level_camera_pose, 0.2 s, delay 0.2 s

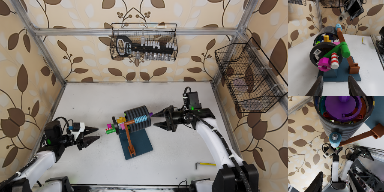R 39 646 379, -91 39 13, 23 75 -62, 39. L -244 719 351, 94 13 32, 32 2 -95, 38. Camera 901, -1 78 63, 100 2 0
R510661345409539513523575438039 L439680338594513532532502405038

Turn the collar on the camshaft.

L441684344592510537535521409039
